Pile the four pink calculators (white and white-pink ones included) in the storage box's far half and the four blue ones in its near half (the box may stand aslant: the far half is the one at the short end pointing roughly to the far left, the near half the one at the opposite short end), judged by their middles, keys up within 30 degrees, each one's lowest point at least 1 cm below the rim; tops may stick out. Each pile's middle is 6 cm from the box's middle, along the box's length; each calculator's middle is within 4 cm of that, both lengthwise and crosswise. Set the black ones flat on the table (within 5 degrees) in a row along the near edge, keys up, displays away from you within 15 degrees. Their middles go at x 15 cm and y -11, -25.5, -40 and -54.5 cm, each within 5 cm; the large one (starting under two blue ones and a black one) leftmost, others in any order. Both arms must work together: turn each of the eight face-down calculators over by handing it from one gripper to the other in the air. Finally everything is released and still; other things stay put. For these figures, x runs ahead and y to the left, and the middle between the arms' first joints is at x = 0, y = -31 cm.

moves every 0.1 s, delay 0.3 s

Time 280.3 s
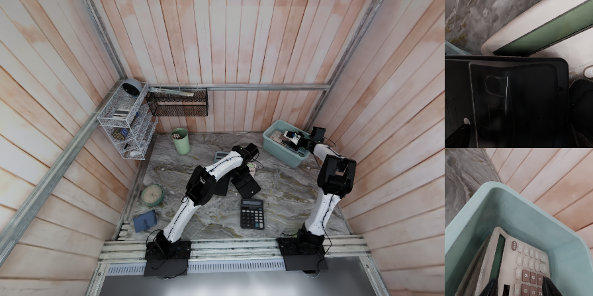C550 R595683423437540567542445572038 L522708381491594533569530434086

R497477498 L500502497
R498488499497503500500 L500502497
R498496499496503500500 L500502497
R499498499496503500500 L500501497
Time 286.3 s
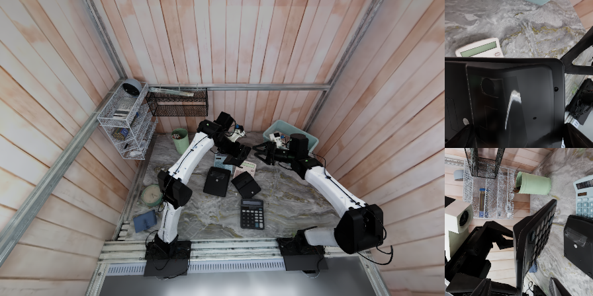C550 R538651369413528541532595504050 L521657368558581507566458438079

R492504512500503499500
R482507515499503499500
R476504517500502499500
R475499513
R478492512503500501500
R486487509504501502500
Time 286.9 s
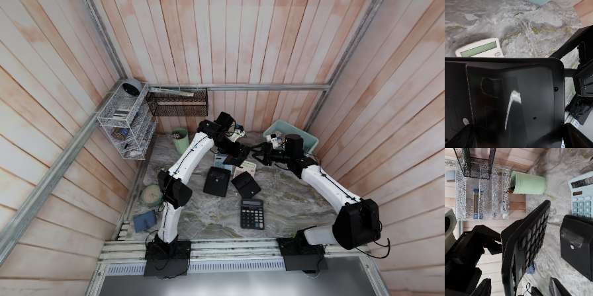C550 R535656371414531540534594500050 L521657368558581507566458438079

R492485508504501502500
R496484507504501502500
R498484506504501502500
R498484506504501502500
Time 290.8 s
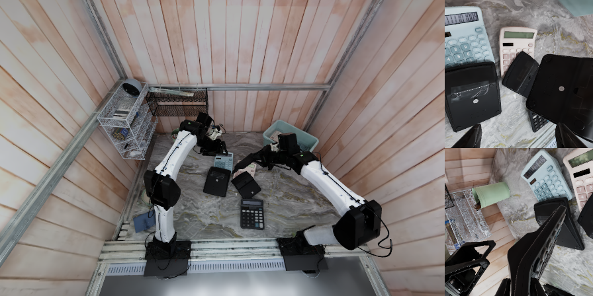C550 R539661365431560540540578451016 L498665373554583510582450471063

R549524428453522486490 L472546505500483493500
R547526433454520486490 L476531502501487494500
R545528438454519486490 L482519500501490496500
R545537449455517484490 L492503503503494497500
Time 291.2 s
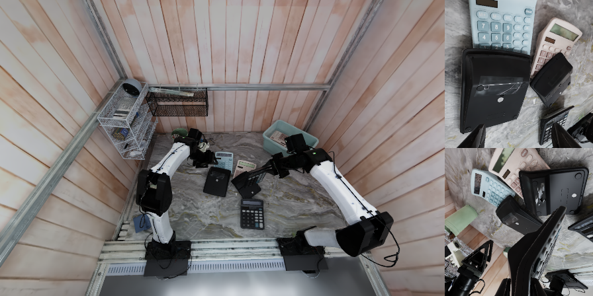C550 R553665350447581526532547417016 L486688372553584511585447495059

R545545458455514483490 L497496502503497498500
R548554465457511483490 L500492502503498498500
R550560467458508483490 L500492500503499499500
R544559466460504486490 L499493499
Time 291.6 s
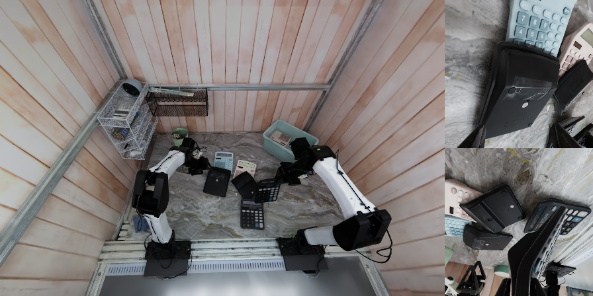C550 R566673339461592501517509402016 L480697371554583513583445505059

R536553467464501489490 L499493498
R523541471471498493490 L499493498
R514533475476497496490 L499494499
R507525478480496498490 L499497500
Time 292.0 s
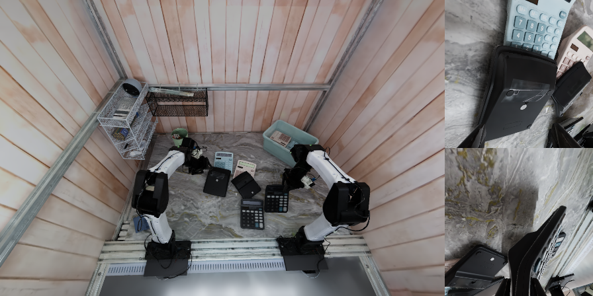C550 R579692337473592473504473404016 L480697371555582515583444504059

R503521477481496499490
R502514475482496499490 L499502499
R501508473483496499490
R502504476486497499490
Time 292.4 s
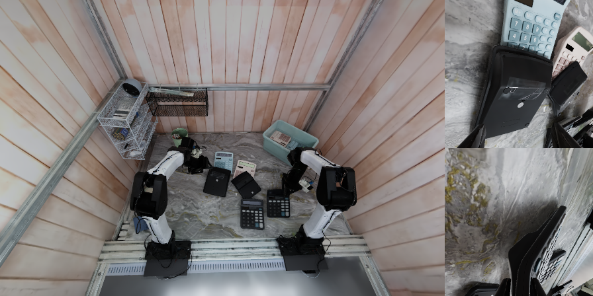C550 R583704337476588459503459409016 L480695371555582517583444503059

R502502477487497499490
R502500478489497499490
R502499479489497499490
R502499479490497499490
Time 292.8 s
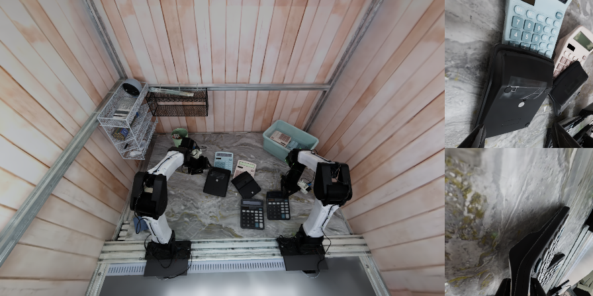C550 R583708336476585453504453412016 L480695371555582516583444504059

R502499479490497499490
R502498480490497499490
R502497483491498499490
R501496487493499499490
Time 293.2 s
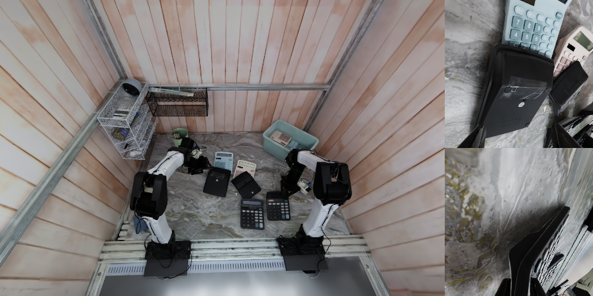C550 R583708335476584452504451413016 L480695371555582516583444504059

R501495489495499500490
R500494491496500500490
R499494493497500500490
R499495496
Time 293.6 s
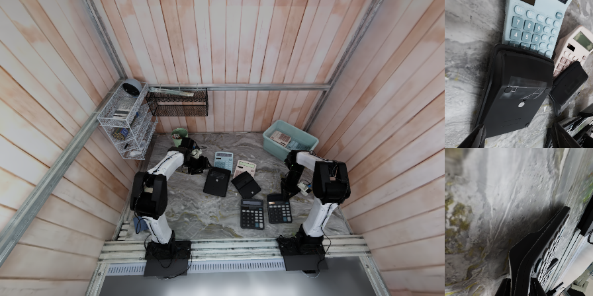C550 R584709333478582447506447415016 L480695371555582516583444504059

R499497499
R499498500
hold
hold
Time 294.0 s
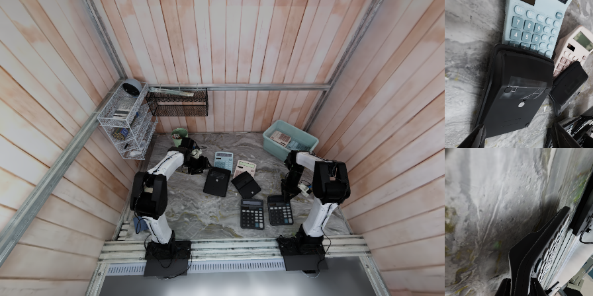C550 R584708331479580444506444417016 L480695371555582516583444504059

R499499502
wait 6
R500499501501501500524 L508497507508503488500
R500499501501501500524 L516494513515507475500
R501497501500500500520 L513500511519508466500
R502496501 L508503508521509461500
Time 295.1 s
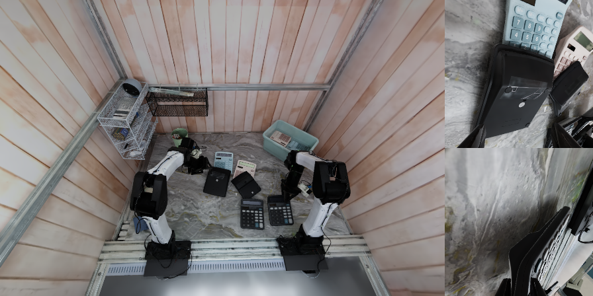C550 R584708330479580444506444417017 L480695371555582517582443504059

R503488505501500500500 L502508504519509461500
R504482511505501500500 L499510503518508463500
R505471519513502501500 L500515503513506469500
R506464521519503501500 L501518500508504474500
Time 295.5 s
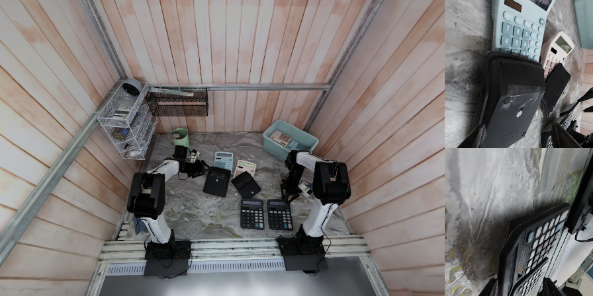C550 R584706330479579443506443418038 L479701371575561525564423495059

R507464519521504501500 L508512502505503481500
R507468516520504500500 L512508505503502487500
R505481511513503501500 L519503506502502491500
R503491510508502501500 L524502505501502494500
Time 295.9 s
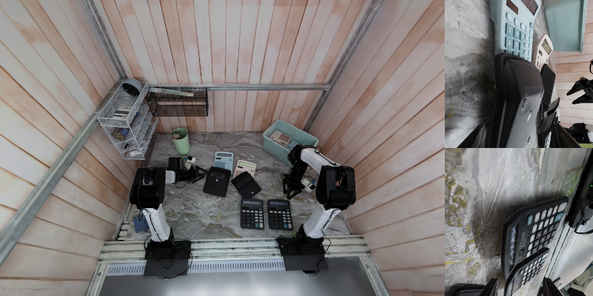C550 R584697334478586454505454411038 L477709371588537529541410489059

R502499510505501501500 L529504501500503496500
R502502510504501500500 L529507500499503497500
R502502510504501500500 L524510499498503498500
R502502510504501500500 L520511498497503499500
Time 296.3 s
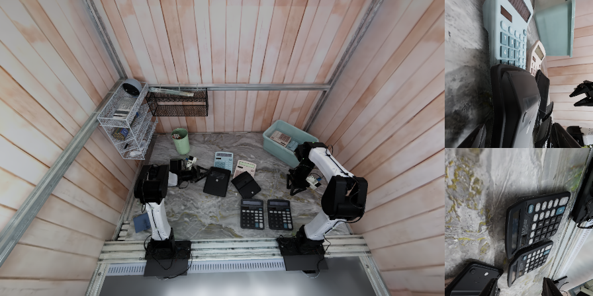C550 R585690335477591466503465406038 L481710374591529531535407486059

R502502510504501500500 L515509498498503499500
R502502510504501500500 L511507498
R502502509504500500500 L509507499
R501502508503500500500 L507507499
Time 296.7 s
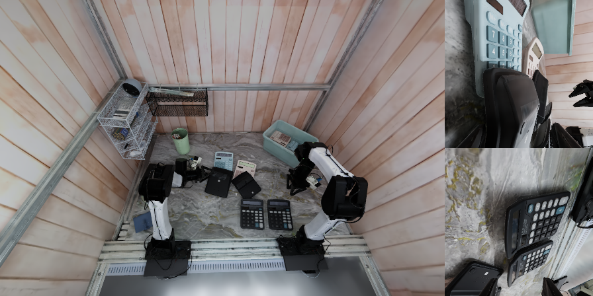C550 R585690335477591466502465406038 L487710374591529529533407486059

R501502505 L507507499
R500502503 L507507498
R500502501 L507507498
L506505499
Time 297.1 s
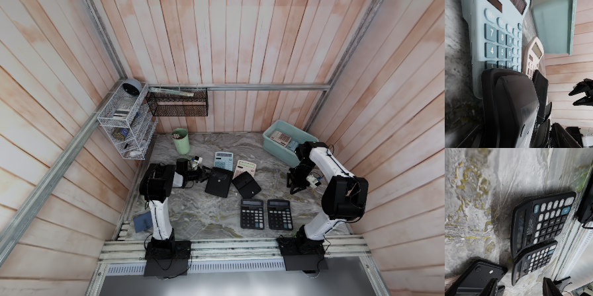C550 R586690337476592469502468405038 L488710374592528529533407486059

L503502500
hold
hold
hold
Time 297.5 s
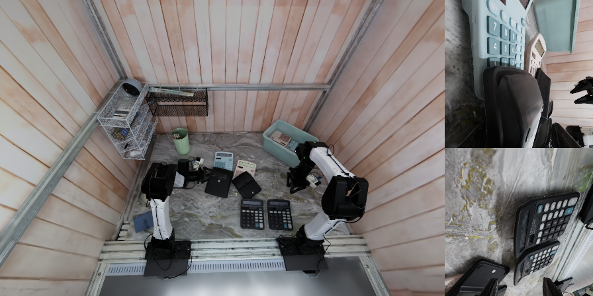C550 R586690338476592470502469405038 L489712373592529527533407487059

hold
hold
L500500499499500500478
L500500499499500500478
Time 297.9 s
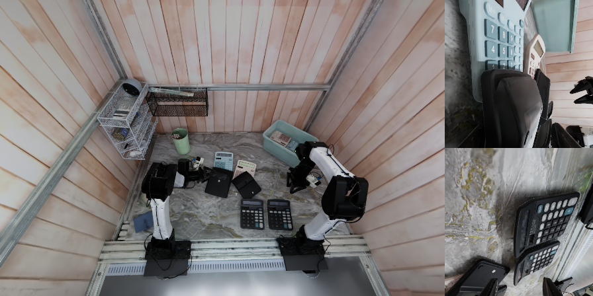C550 R586690338476592470502469405038 L489712374592528527533407486059

L500499499499500500488
hold
L500494499498500500488
L501490498497499500488
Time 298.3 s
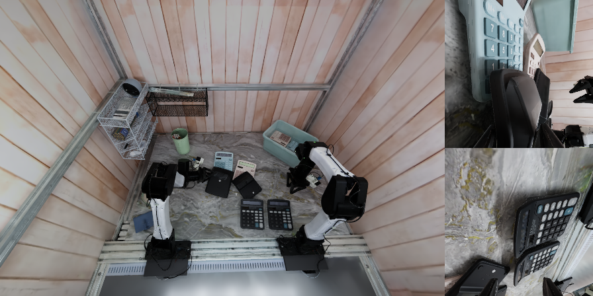C550 R586690338476592469502469405038 L489712374592528527532406486037

L501482499497499501476
L501480498495497502478
L501473499495497503471
L500468500495497503472
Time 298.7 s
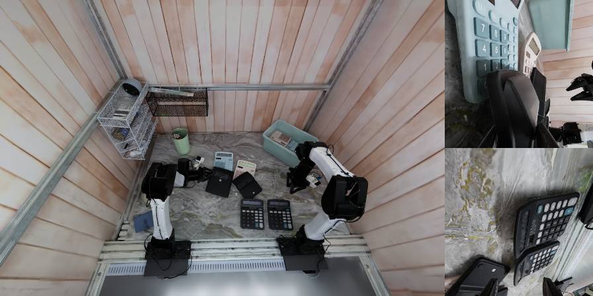C550 R586690338476592469502469405038 L490710373593526525530406485031

L499467503498497502474
L500462504502498501474
L501468504504499500474
L501474503504499500490
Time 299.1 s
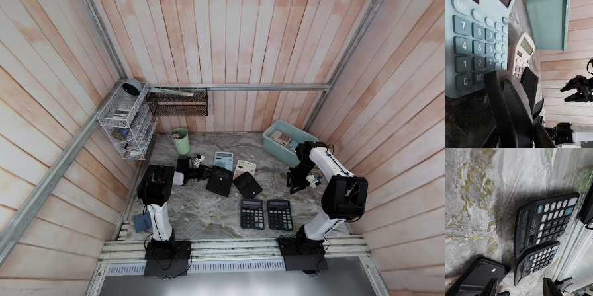C550 R586690338476592469502469405038 L490704373593529524532406489027

L501481502504499500490
L501483502503499500490
L501483502504499500490
L501482502504500500490
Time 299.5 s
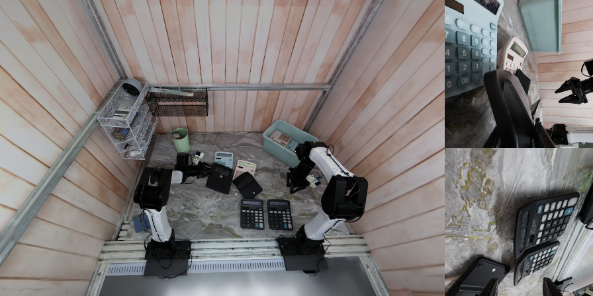C550 R586690338476592469502469405038 L490699373592529525532406489027

L501482502504500500490
L502482502505500499490
L502483502505500499490
L501489502504500500490
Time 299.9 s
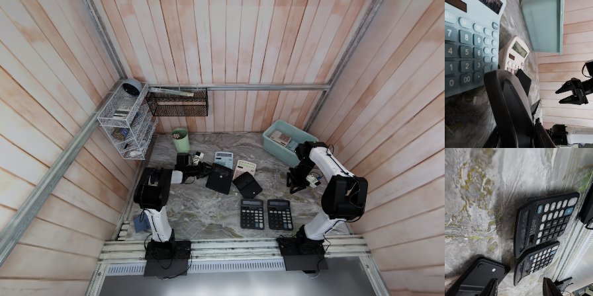C550 R586690338476592469502469405038 L490699373592530525533406491027

L500495502
L500498502
hold
hold
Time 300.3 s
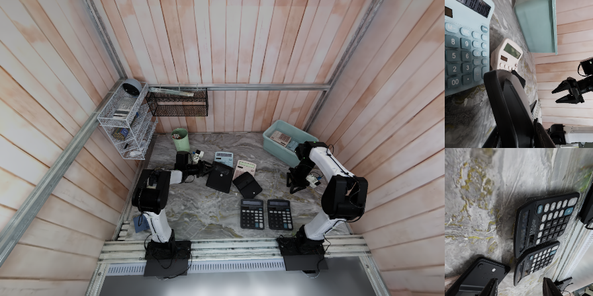C550 R586690338476592469502469405038 L491695374592528526532406487027

hold
R497494506503497502500 L501495499503499506490
R494489512507494503500 L503491498506499513490
R490479524512491505509 L510474493514501520490
R486470533518489505509 L515462489521503525490
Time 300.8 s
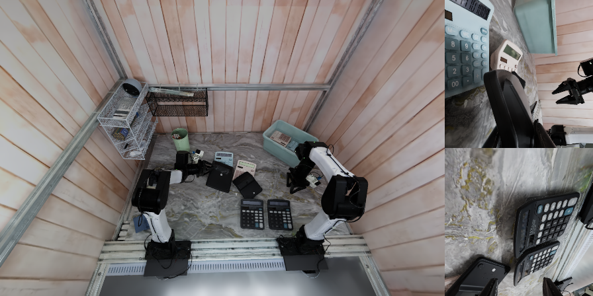C550 R586690338476592469502469405038 L491695374592529527533407487027

R481464538521486506508 L518457482527506529490
R479462538522484506500 L519459479531507532490
R477461536522483507500 L517468479533507534490
R475460535523483507500 L515475481535506535490
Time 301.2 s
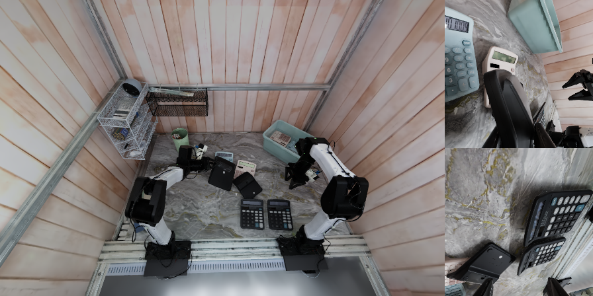C550 R583685344475594478510480403047 L496682373587538531547418469027

R473458532523482507500 L512483487536505535490
R471457531524481507500 L510485493538504535490
R469455528525479507500 L509487502541502534490
R468455526525478507500 L509485508543500533490
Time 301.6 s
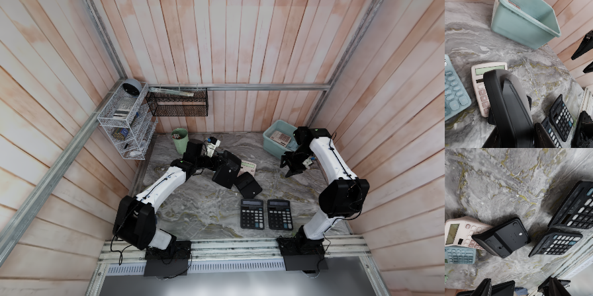C550 R577673355471596495527503404049 L506664365578549538561452437027

R465455522525476508500 L510483516545497532490
R464455520525475508500 L512479522547495530490
R461458516525474508500 L513473528549490527490
R460459514526472508500 L514471532551487524490
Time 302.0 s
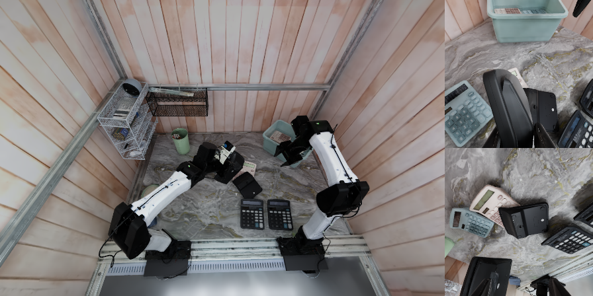C550 R568661363464593509544526414049 L513660360566555552562499422027

R458465512525471508500 L513477530548481521490
R457468512526470508500 L510485526545477520490
R457478511523471507500 L507500517535478517490
R458485511521472507500 L505507511528480514490
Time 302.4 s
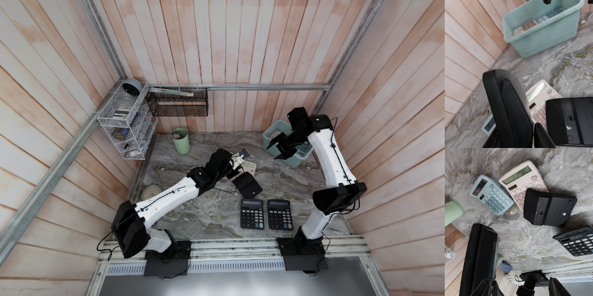C550 R557650365455588516562544435049 L521653361554542573555548432027

R465491511517477506500 L502508507519485509490
R471494511514482506500 L501508505513489505490
R480492511512489505500 L497505506508492502490
R485489510511493505500 L496505507505493501490
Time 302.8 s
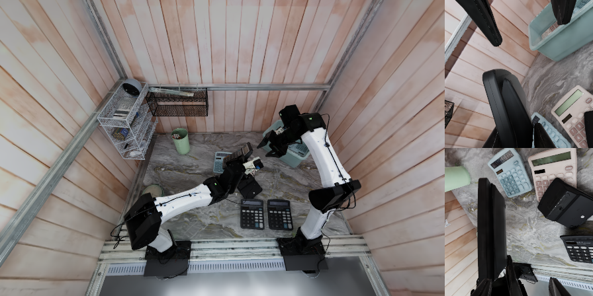C550 R546648365446583513574554460049 L528654362539524589549576458027

R488489510509496505500 L497506506503495500490
R490490509508497504500 L498506506503496500490
R490490508507497504500 L499507505502496500490
R491490508507497504500 L499507505502496500490
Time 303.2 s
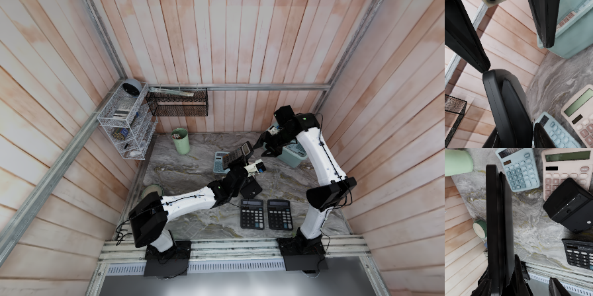C550 R542649365444582511577556470049 L528654362534519592548581466027

R491490508507497504500 L499506504501497500490
R492490508507498504500 L499504502
R495491507506499503500 L499502501
R497493505504500502500 L499502501
